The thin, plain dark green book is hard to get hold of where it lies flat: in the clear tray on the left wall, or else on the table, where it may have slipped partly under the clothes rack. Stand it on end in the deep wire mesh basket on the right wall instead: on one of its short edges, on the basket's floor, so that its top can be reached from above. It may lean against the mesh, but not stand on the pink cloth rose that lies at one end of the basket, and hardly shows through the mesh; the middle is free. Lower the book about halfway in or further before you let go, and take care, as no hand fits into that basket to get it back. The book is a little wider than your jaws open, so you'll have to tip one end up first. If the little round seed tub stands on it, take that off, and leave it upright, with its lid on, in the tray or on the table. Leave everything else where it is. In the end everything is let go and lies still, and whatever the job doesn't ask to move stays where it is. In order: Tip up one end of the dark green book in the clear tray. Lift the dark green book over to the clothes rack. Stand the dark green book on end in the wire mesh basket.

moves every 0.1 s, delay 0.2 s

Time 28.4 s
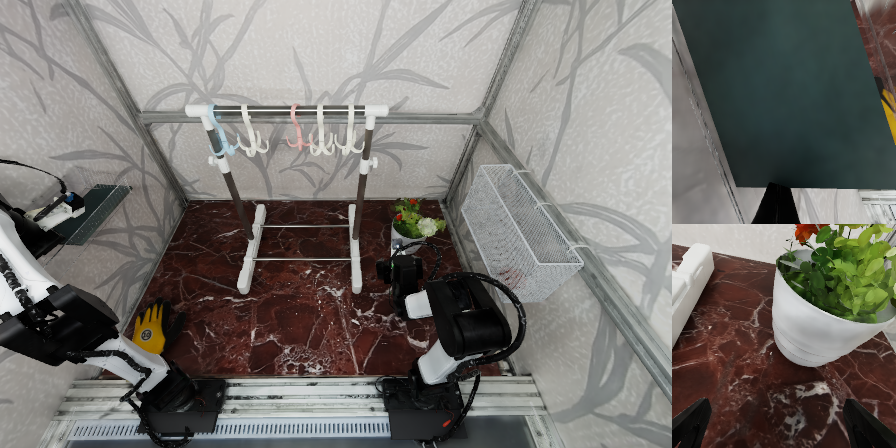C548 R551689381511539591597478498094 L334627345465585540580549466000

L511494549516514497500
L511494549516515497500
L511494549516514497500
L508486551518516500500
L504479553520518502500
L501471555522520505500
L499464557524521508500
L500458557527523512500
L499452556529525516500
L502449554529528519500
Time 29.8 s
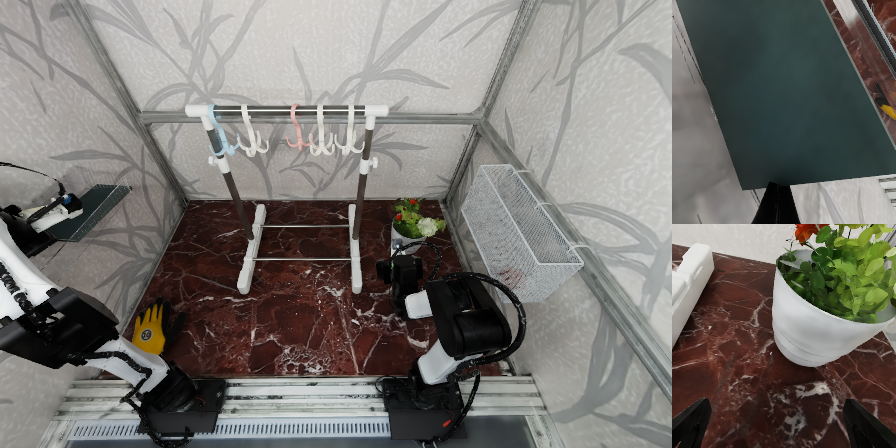C548 R551689381511539591597478498094 L333623346465580548569557455000

L512463541522533521509
L512468540520529517506
L512473541518525512500
L512478539515521507500
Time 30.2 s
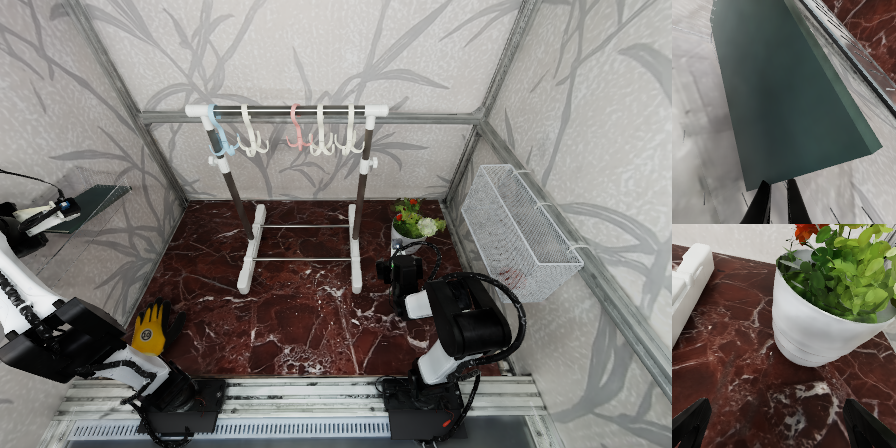C548 R551689381511539591597478498094 L332617347462569561549571450009

L512482537514518504500
L512485536513517502500
L512486536513516501500
L513488536512516501500
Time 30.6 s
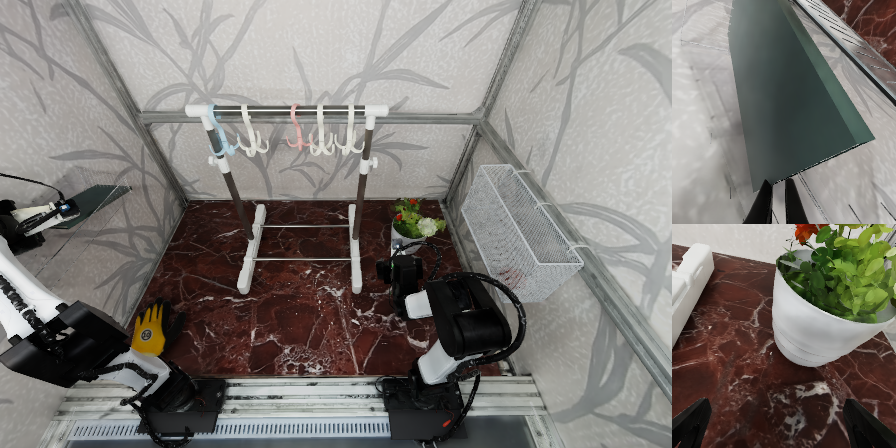C548 R551689381511539591597478498094 L332614348461564566541576450007

L513489535512516500500
L513489535511516500500
L513490535511516499500
L514492533514520504514
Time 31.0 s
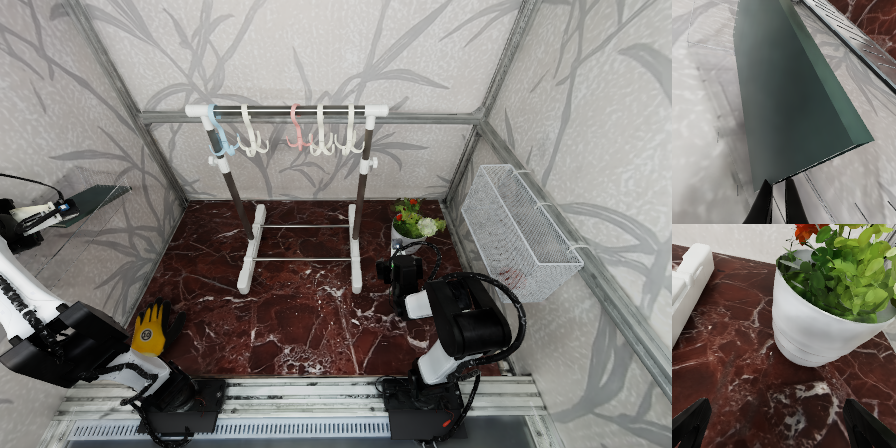C548 R551689381511539591597478498094 L332613348461563567539577450007

L514494531517524508514
L514494533521527511518
L512490536523528512511
L511487540526527511512
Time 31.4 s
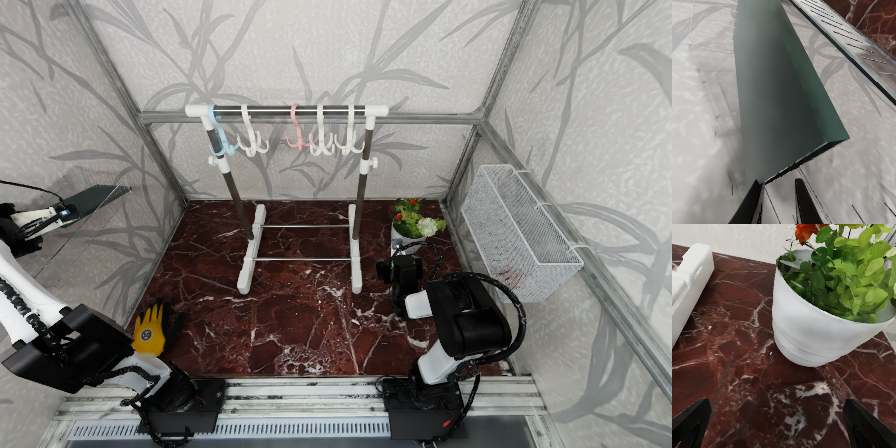C548 R551689381511539591597478498094 L332615347461559571535580452022

L510484544529527510507
L510480548531526510508
L511475549531525509505
L513482546525523506500
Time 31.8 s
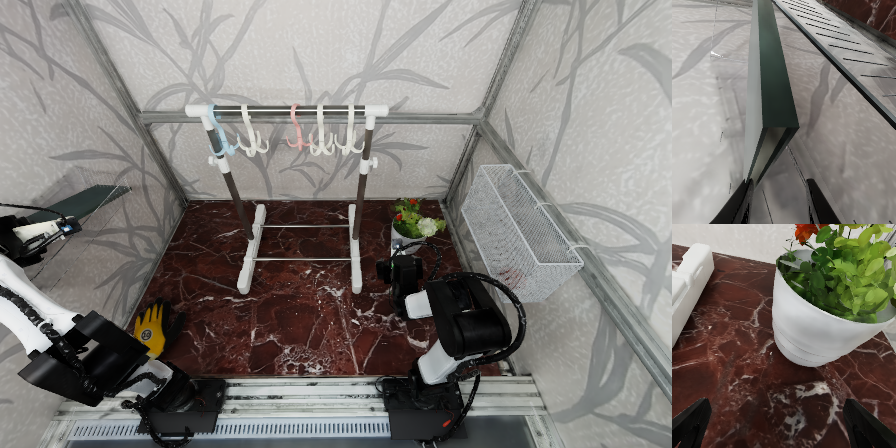C548 R551689381511539591597478498094 L331616347462543582522590463036

L516492544522522501500
L512497534521517499500
L507480517519508502500
L508470510515505505500
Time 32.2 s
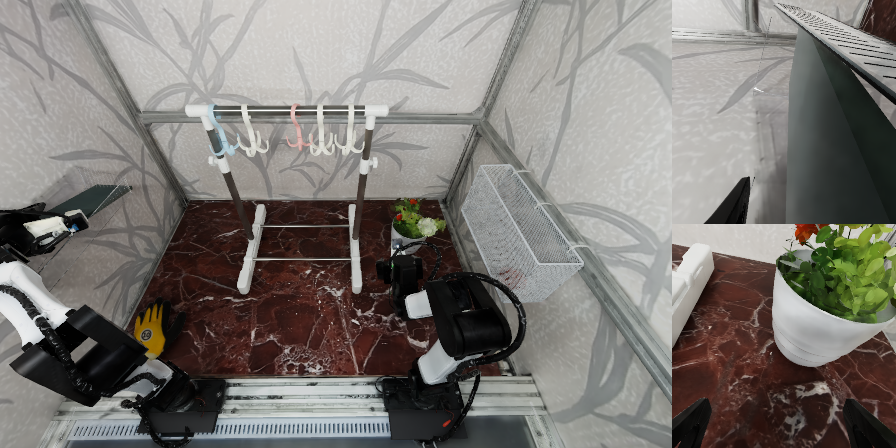C548 R551689381511539591597478498094 L331616360477521595512597481039

L507479506509504502500
L507486504505503501500
L506491503503502500500
L505494502
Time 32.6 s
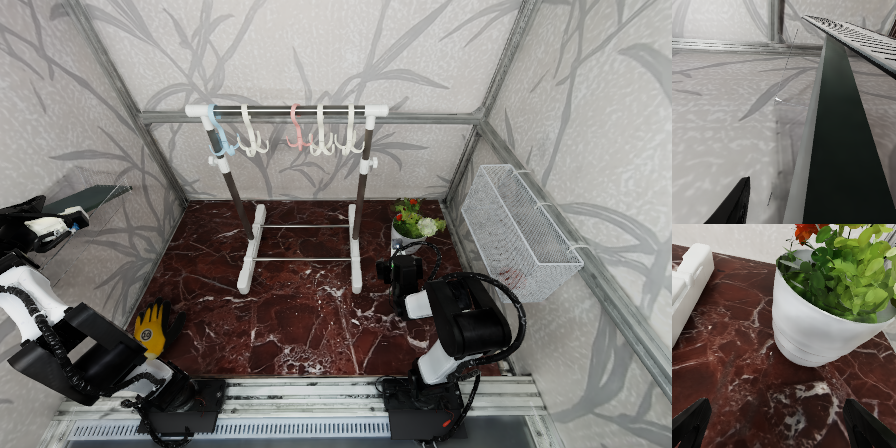C548 R551689381511539591597478498094 L331612363481509598508599493039

L505495502
L504497501
L503498501
L502498500
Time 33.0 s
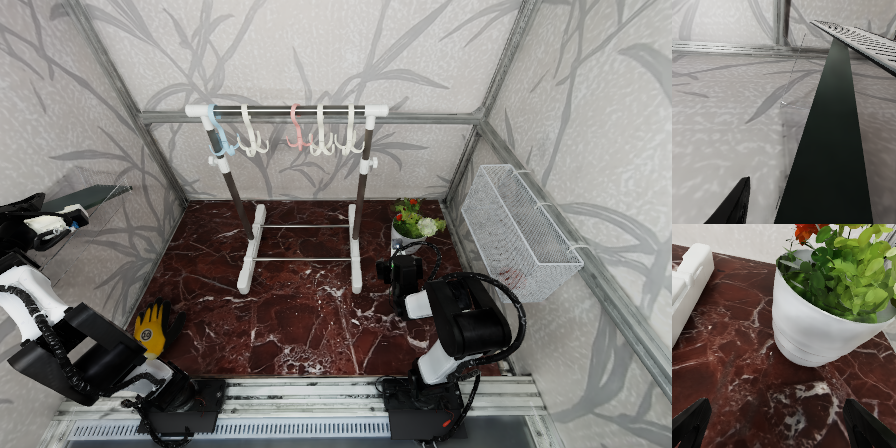C548 R551689381511539591597478498094 L332611364482507598508600495039

L502498499
L501498499
L501498499
L501498499
L501498499
L501499499
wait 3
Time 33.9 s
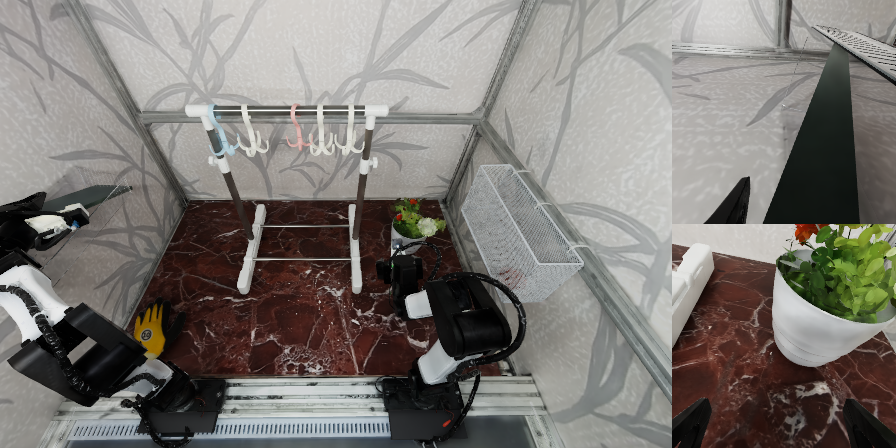C548 R551689381511539591597478498094 L332610364483506598508600495039

hold
hold
L500500500493496503495
L501500501486493506495
L502498501481491510492
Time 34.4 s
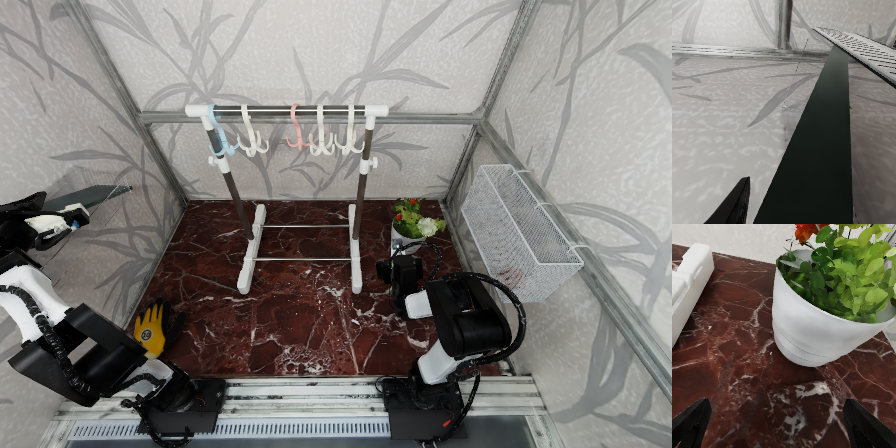C548 R551689381511539591597478498094 L333610364483507598508599494039

L501500500478490512495
L497509498475488511493
L495515498474487510495
L491521496479489506489
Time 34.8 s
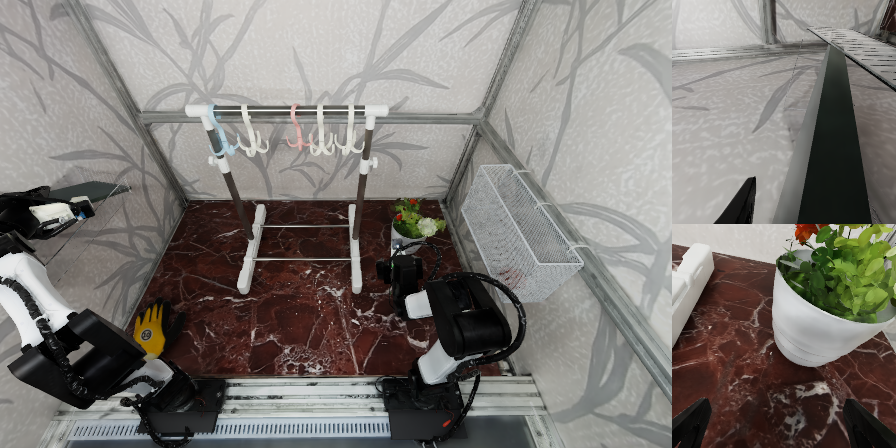C548 R551689381511539591597478498094 L336605365476518595499598481030

L489526494485492503491
L488527494490495500495
L490520497494497500481
L492515499496498500481
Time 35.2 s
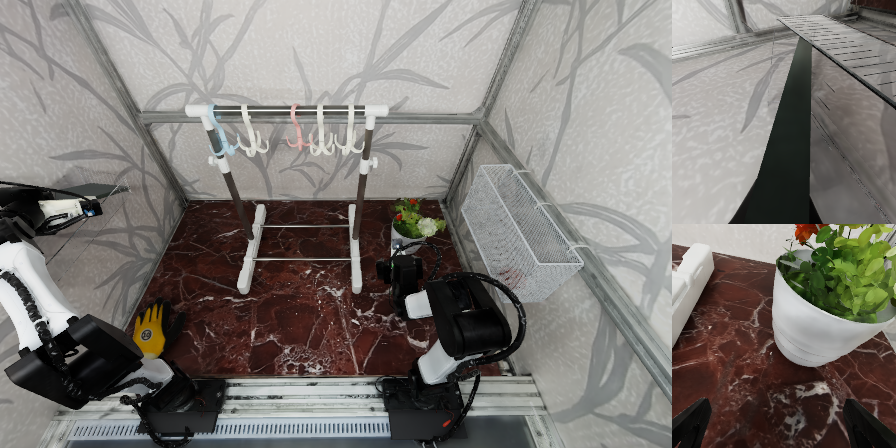C548 R551689381511539591597478498094 L337606364467531589494593465019

L495506503499500500490
L496500504501500502491
L495500504501500502491
L495500504
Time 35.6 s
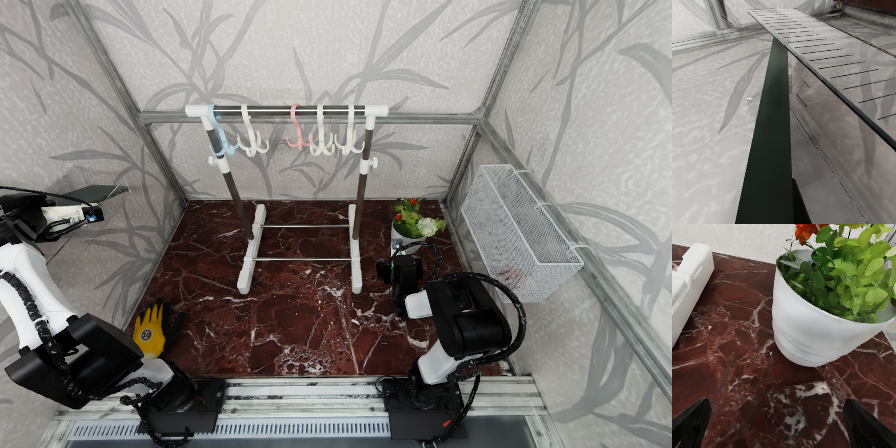C548 R551689381511539591597478498094 L336610362465537586497592460010

L495500504
L495500503
L496500503
L496500503
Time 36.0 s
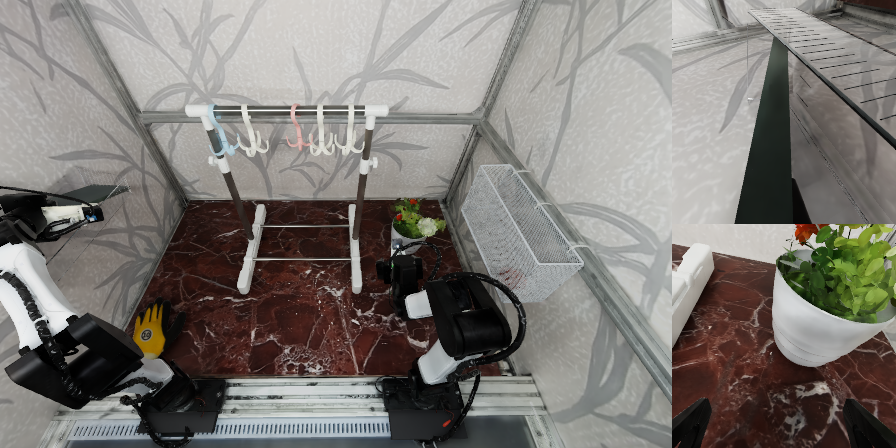C548 R551689381511539591597478498094 L336610363465536586496592460010

L496501503
L496501503
L496501503
R496485498500499504493 L498494499504500500491
R493471495500498508493 L501487495508500500491
R490456494501497512500 L503480491511501500491
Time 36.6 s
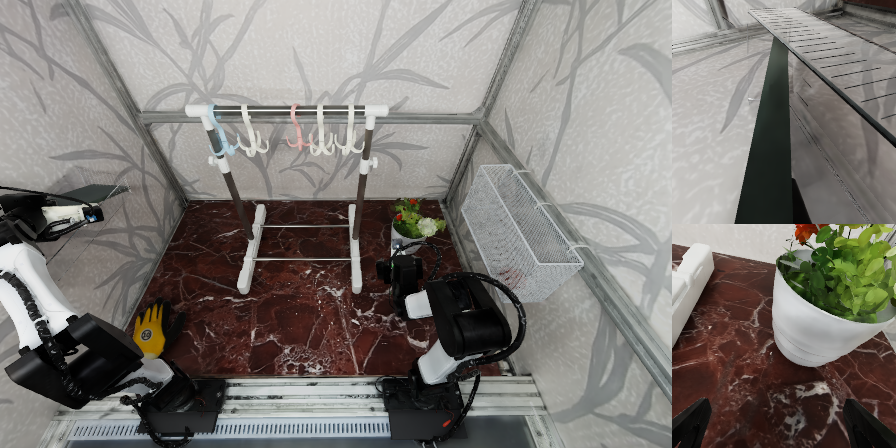C548 R551689381511540591597478498092 L335610363465536587495592460010

R491462498501498511500 L505478491511501500491
R489469495497496512493 L509470491513501500491
R489476490493495513493 L513467491514502500491
R487468486493494515500 L515466490515502499491
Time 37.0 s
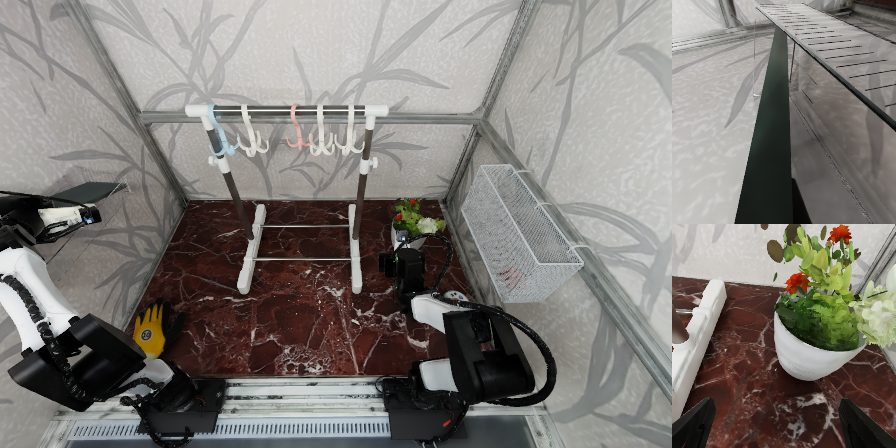C548 R549676380506536593599486498086 L335609362466531589495594466010

R489469490495495513500 L512472491513501499491
R485462486494493516494 L524464494516502499491
R482458480491491519494 L536456496519503499491
R478443475491489522491 L550449499523506499491
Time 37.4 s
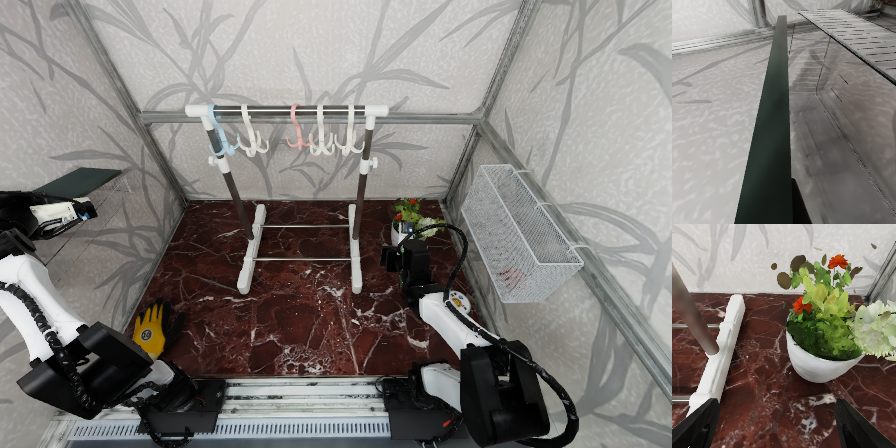C548 R547665378498538592600498503080 L338602360466520592494597477010

R475434472492488524494 L559444501525509499491
R475447472491488522492 L553452500523508499491
R476463473489488520495 L543461500519507498491
R478471475488489518500 L535470500517506497491
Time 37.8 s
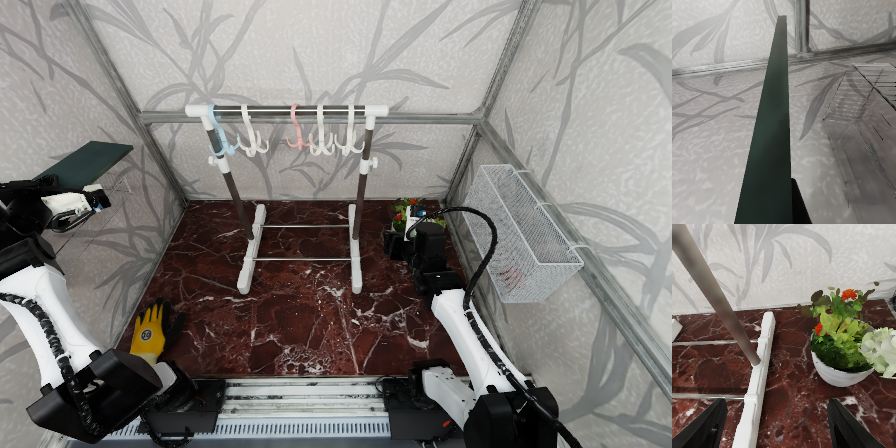C548 R543644373483538591598517511070 L353590362476501597491600497010

R483479481491492513500 L522478499512503497491
R484472483494493513500 L523481498511503497491
R483468483495493513500 L526479497512504497491
R482458483496492514500 L534479498513507497491
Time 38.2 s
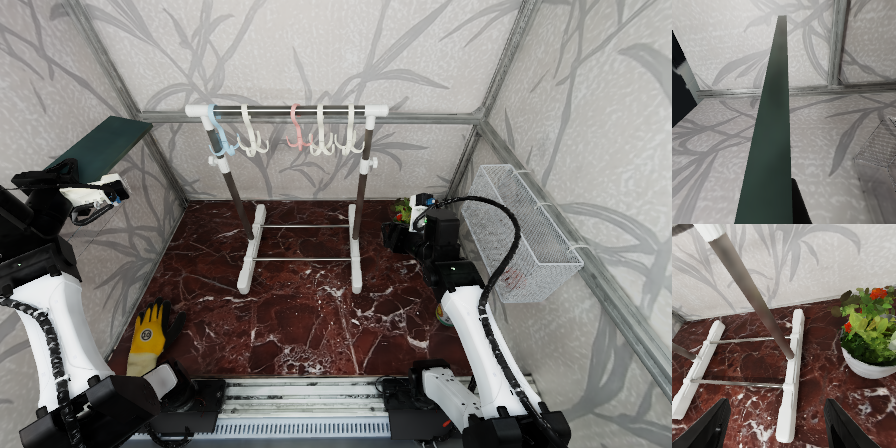C548 R539633368469541586593533517066 L366583364486487598492599512010

R485465487497493512500 L525481496511505497491
R485467487496493512492 L524481495511505497491
R484469487495493512492 L526482495511505497491
R482460487496492514495 L532484497512507496491
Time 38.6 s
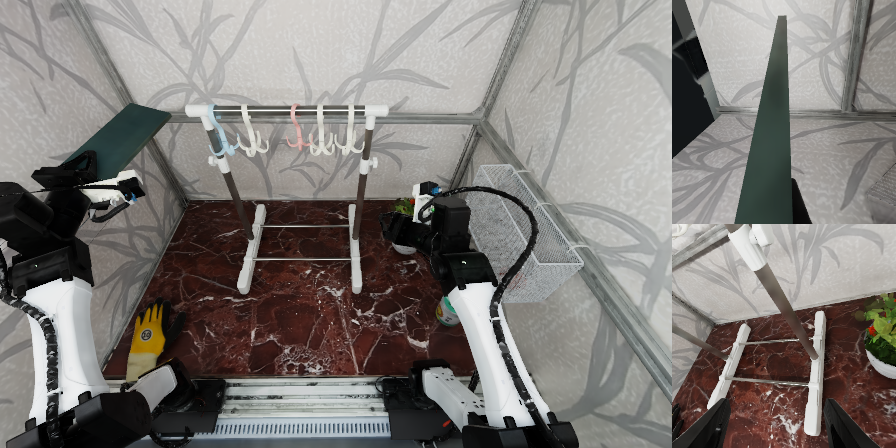C548 R535621365459538583587545522063 L377580366497477597495597523010

R485466488498493511500 L525485495510505496491
R484466488498493511500 L523485494510504496491
R483465488497492512500 L525485494511505496491
R481457489497491513500 L531487495511507495491
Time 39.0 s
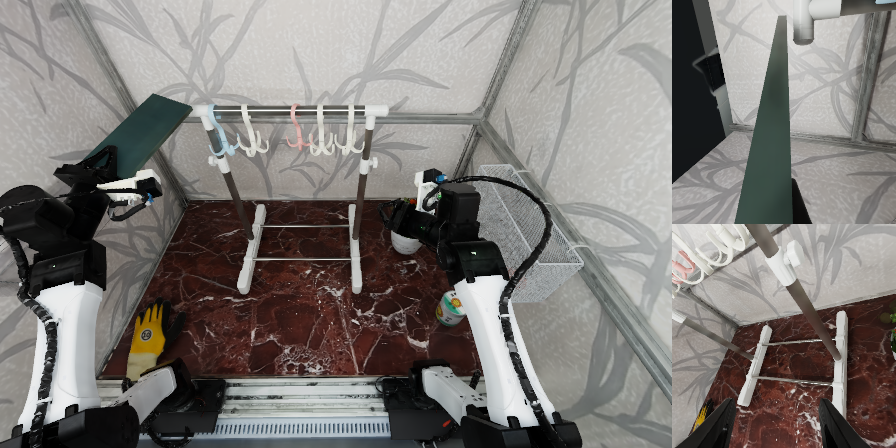C548 R532611363452535581581553525059 L387578368507470595499595530010

R483465489498492511500 L523488495509505495491
R482466489497492511493 L522488493509505495491
R480466489497491512493 L524488493509506495491
R478458490497490513500 L531491494509508494491
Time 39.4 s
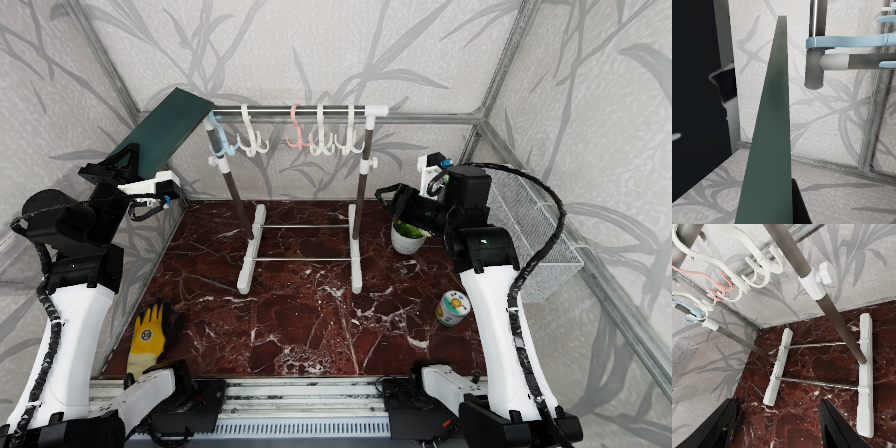C548 R529600362445530578573562528057 L398578369517463591504593536010

R482466490498491511500 L523491494507506494491
R481466490498491511500 L522492494507505494491
R479465490497490512500 L523494495507506494491
R476457491498489513500 L530498497506508493491
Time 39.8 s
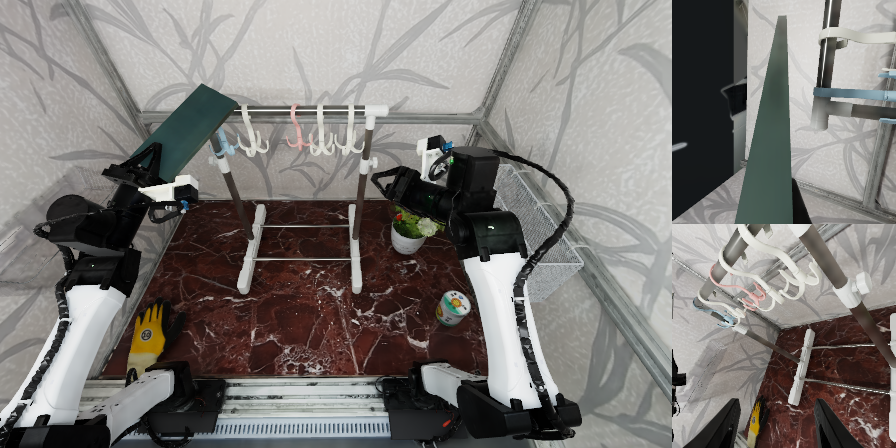C548 R525589361437524574564570532052 L410577369527457586511590542010

R481466492498491510500 L522499499504506494491
R480467492498491510493 L520499499504505494491
R478466492497490511493 L522499497504505493491
R475460494497488513500 L529501497504507493491
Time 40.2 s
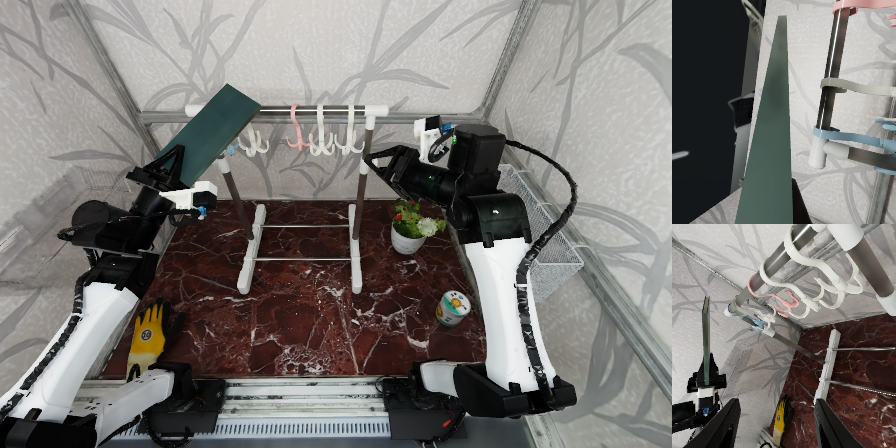C548 R520578362430517569554576536051 L422578369536452580518588544010

R480469494497490510500 L522501498502505494491
R487483493497493507500 L520502498502504495491
R493494492498495503500 L523503497502504494491
R495497492499497502500 L531505496502506494491
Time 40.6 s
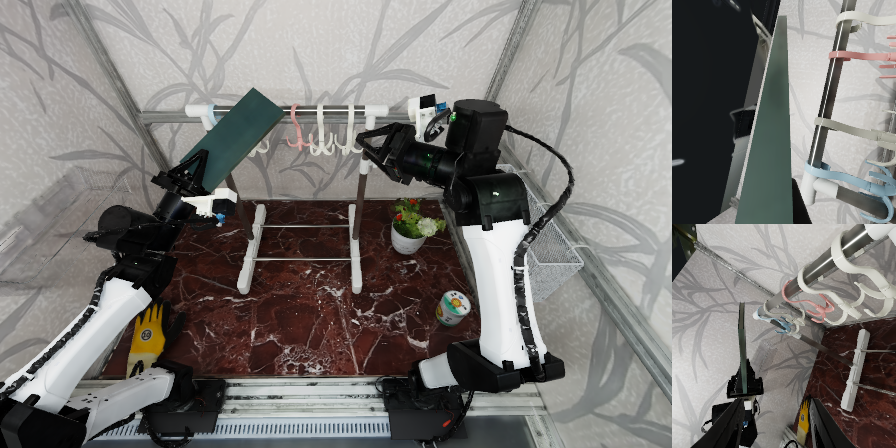C548 R515568362423510563543581539046 L433580368543449574526586544010

R496497492500497501500 L521504499501504496491
R496497493 L518505499501503496491
R496497493 L520505497502503496491
R497498494 L527507495501504496491
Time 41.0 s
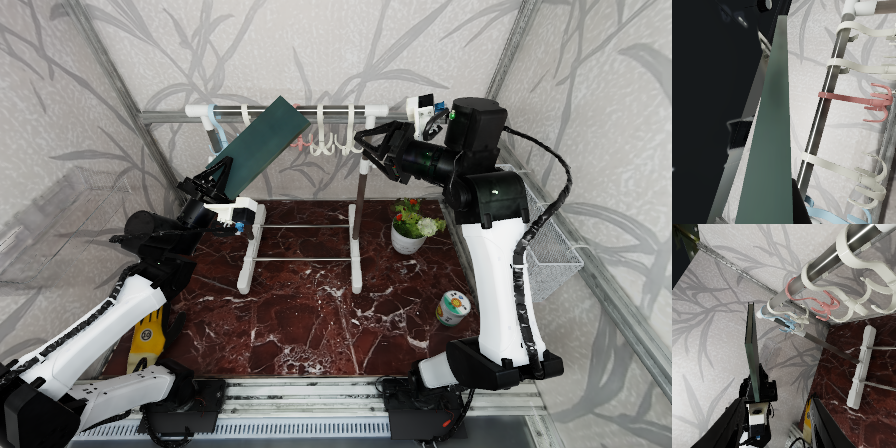C548 R515568362422510562541583538046 L444583367550447569533585542010

R498498495 L521506497501503497491
R500498496 L514505499500501498491
R500498496 L509503499501500497491
R501498497 L509503500500500497491
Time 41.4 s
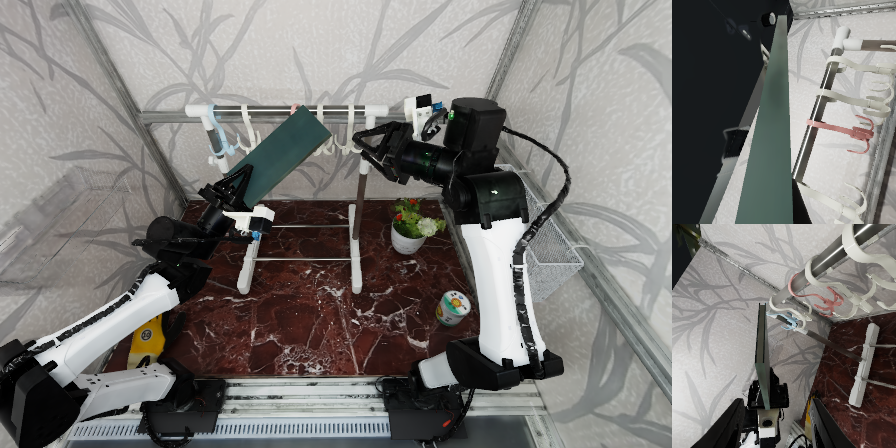C548 R514568361421510560540583539046 L455587366555446564537584539010

R501498498 L510505500
L507504501499499498491
L504502502
L502502502499498498491
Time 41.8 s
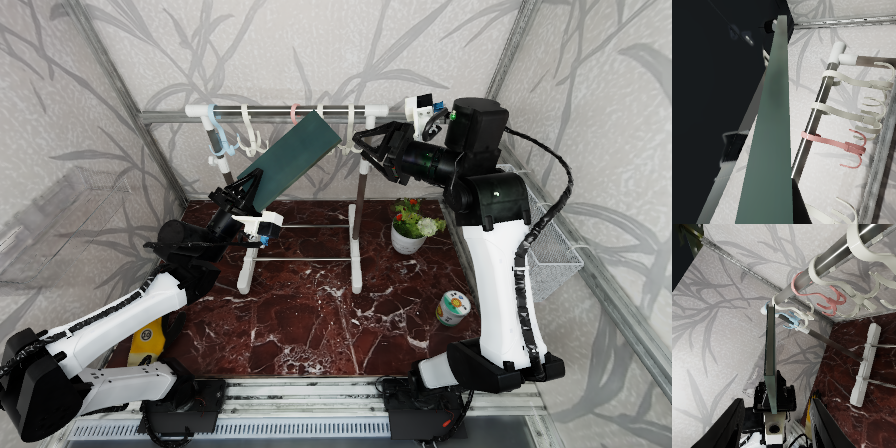C548 R514567360421509560540583540046 L460589365556445561540583538010

L502502503499498499491
L503503503
L504503503499499499491
L501503503
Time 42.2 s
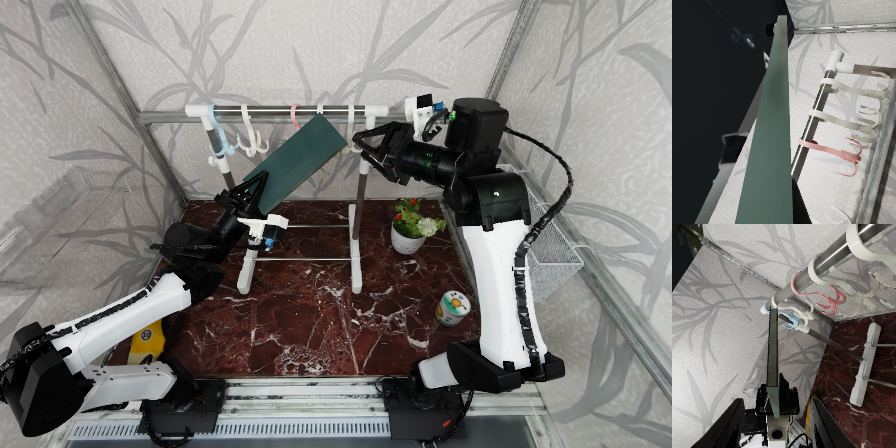C548 R514567360421509560540583539046 L462589364557444560541583538010

L498501504
L496500504499497499491
L496500504499497499491
L496500504498497499491
